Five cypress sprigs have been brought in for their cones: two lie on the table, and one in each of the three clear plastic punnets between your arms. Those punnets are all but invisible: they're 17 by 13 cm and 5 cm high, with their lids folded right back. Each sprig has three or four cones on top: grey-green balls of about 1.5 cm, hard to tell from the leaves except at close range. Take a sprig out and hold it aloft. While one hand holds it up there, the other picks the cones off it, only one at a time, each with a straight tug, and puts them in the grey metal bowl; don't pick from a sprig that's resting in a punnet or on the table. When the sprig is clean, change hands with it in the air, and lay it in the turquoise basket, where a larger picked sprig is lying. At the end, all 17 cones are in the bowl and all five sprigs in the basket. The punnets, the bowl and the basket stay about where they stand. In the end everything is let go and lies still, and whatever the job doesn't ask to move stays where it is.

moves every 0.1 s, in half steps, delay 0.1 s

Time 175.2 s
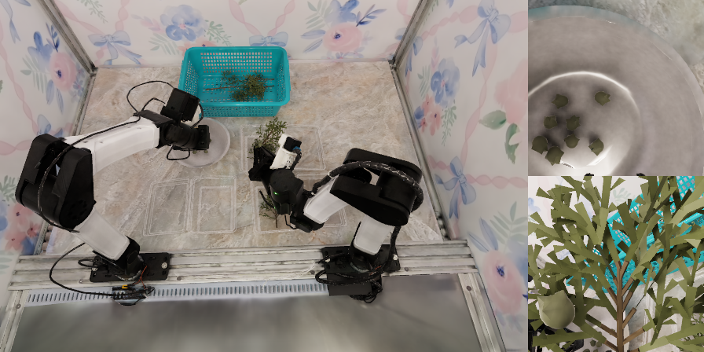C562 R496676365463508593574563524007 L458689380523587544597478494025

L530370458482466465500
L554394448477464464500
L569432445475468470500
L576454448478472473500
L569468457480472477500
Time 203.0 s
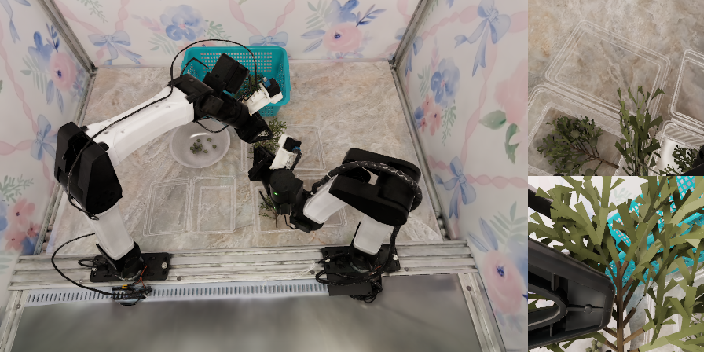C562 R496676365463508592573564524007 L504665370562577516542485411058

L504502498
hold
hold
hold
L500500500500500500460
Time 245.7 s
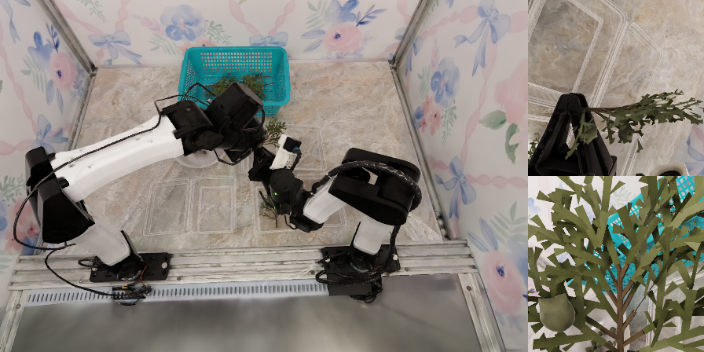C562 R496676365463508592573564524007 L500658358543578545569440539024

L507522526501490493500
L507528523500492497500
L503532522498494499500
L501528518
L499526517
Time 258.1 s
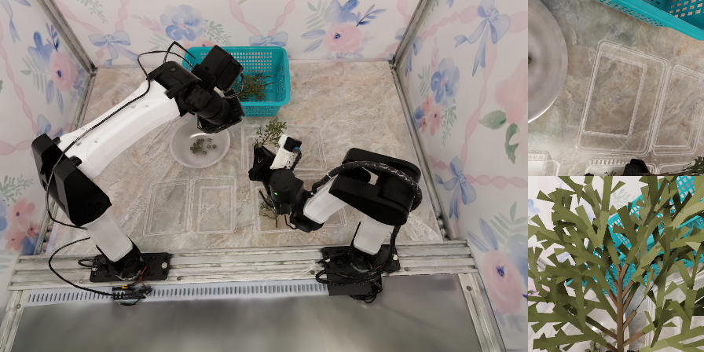C562 R496676366463508593573564524007 L485657371525589539589463527025

L530512455487478500500
L523514444486476502500
L524510443489476501500
L532526446490478500500
L526548460490476500500
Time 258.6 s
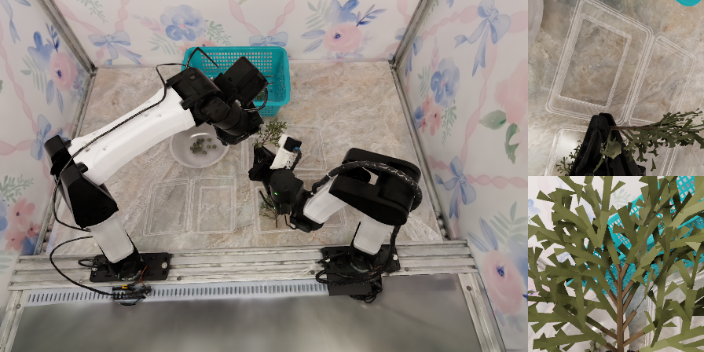C562 R496676366463508593573564524007 L495654361527589537585460535025

L512554479490478503500
L504562498492484507500
L500560513495488506500
L501562518497492508500
L498558516497494508500
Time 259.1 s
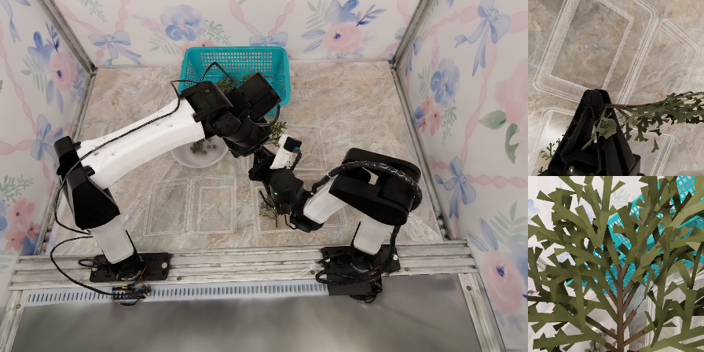C562 R496676366463508593573564524007 L500659357527589536581459541025

L498552516497494508500
L493548515498494506500
L493548515497494508500
L492550514497494508500
L491544511497496508500
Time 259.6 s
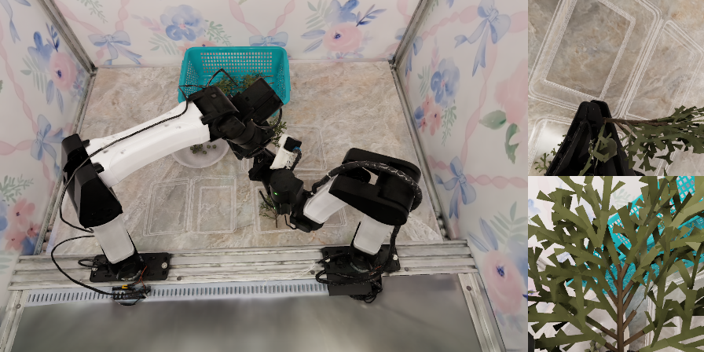C562 R496676366463508593573564524007 L501663359527589536581459542025

L490544510497496508500
L491542508495496509500
L489540507495496509500
L488538506495496509500
L488534503495496509500
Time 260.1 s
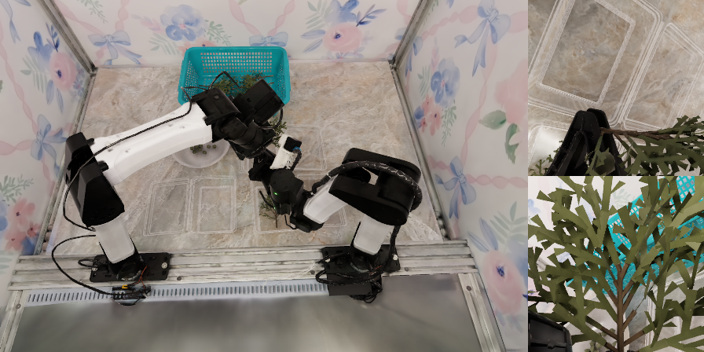C562 R496676366463508593573564524007 L502665360527589537580458543025

L486534502495496509500
L486534502495496509500
L486534502495496509500
L488530503495496509500
L490520503498498506500
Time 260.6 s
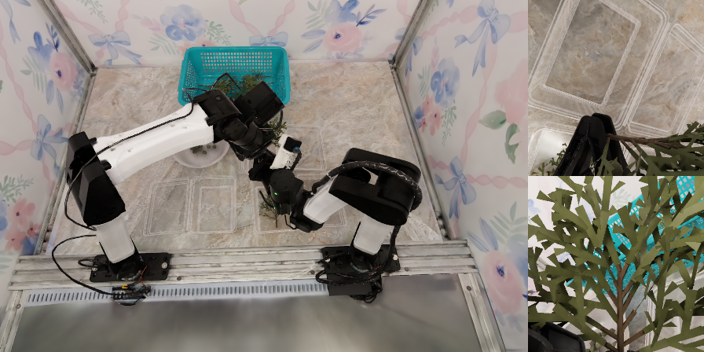C562 R496676366463508593573564524007 L501669361524590536581461544025

L494508501
L496500499
L500496500
L500496500
L500492500500500500493
L500490500501500498493
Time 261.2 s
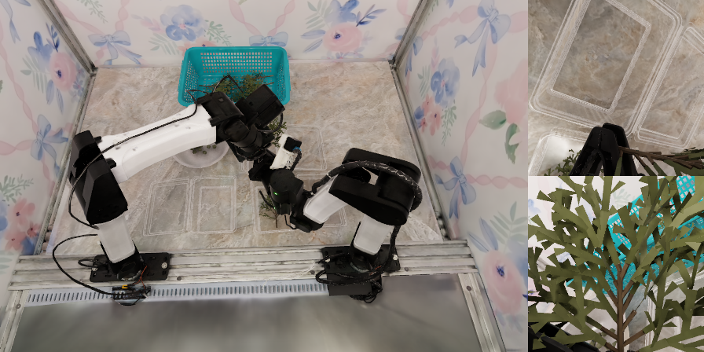C562 R496676366463508593573564524007 L500670361522591535581463544023

L500490500500500500479
L498492499500500500482
L497492498498500499490
L498492499498500499490
L497492498497502500490
L503476474
L507460452
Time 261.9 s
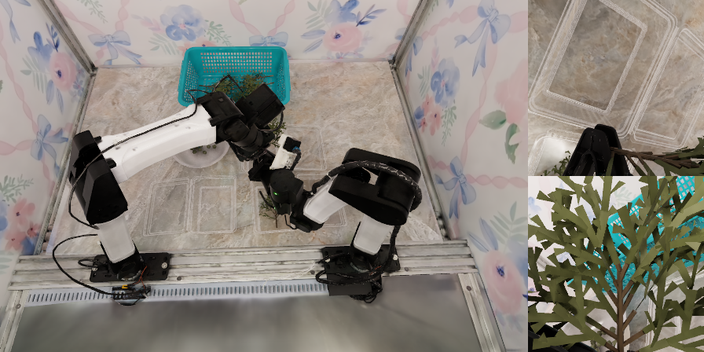C562 R496676365462508592573564525007 L500670361523590536581462544012

L514436420
R505508504 L521416392
R509516507495504493495 L528408377497502495490
R517534514491508485495 L536410363491506488490
R522558520484512478495 L541432372485512483490
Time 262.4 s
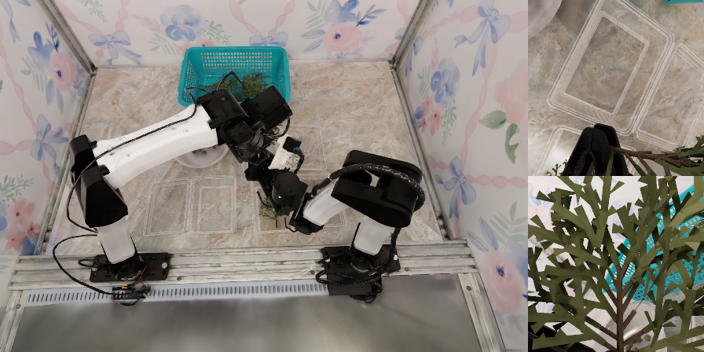C562 R492667362456495590563570534007 L498661358512588545581465547012

R529580528481516470495 L546448373478516480490
R533596533477520464495 L550458371474520477490
R537602534477522462495 L542466398475528480490
R540608536475524457495 L532476423474534482490
R540610539475526457495 L521482450474540485490
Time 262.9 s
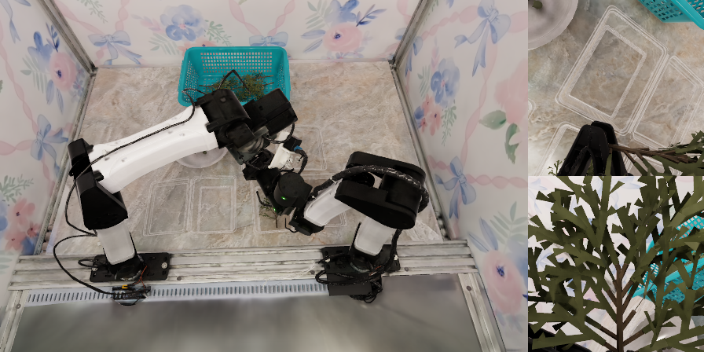C562 R490661360452489587556573540006 L497656356508586550579464549012

R540610539475526457495 L510486475475542486490
R540604536475524460495 L500486497483540489490
R539596528477522464495 L482486519492538494490
R516548505489508481495 L465496548500530500490
R501520498496500492495 L459508562505528504490
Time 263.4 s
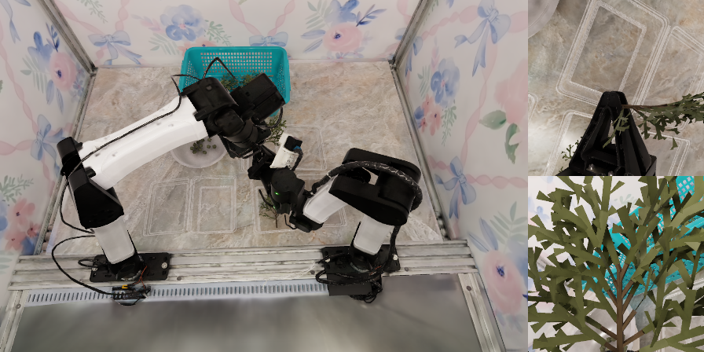C562 R496674366463505593571565525007 L495656357517591538586467540012

R497506498 L460514558508530503490
R495498496 L459514552509532502490
R495494496 L456510549510532500490
R494492498 L451506546513530500490
R494492498 L449506539513530500490
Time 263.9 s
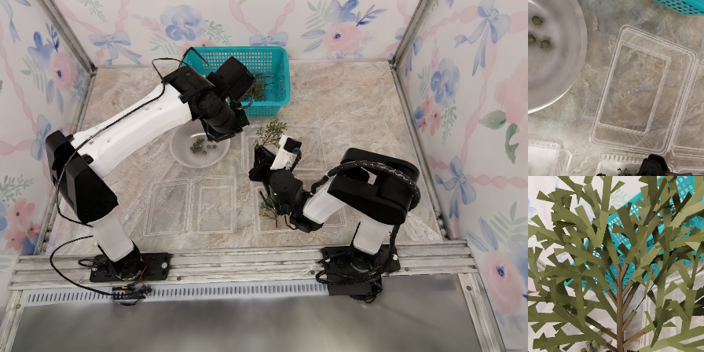C562 R497677366464509593574563523007 L482663369515592535591474531012

R494490498 L447510535513530500490
R496490499 L447514532516530500490
R497490500 L445518531516530500490
R497492500 L448518528516530500490
R498494499 L457526532517530501490
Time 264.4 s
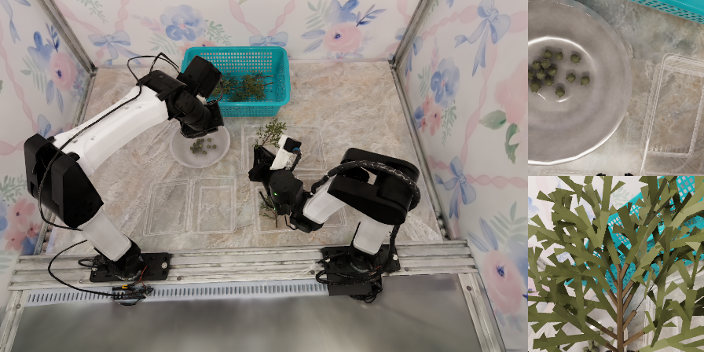C562 R496677365463508593573564524007 L466670375514593535595478520012

R500494500 L466534534517532501490
L470542535517532501490
L486552535518532499490
L499558537520530500490
L513554535520528500490
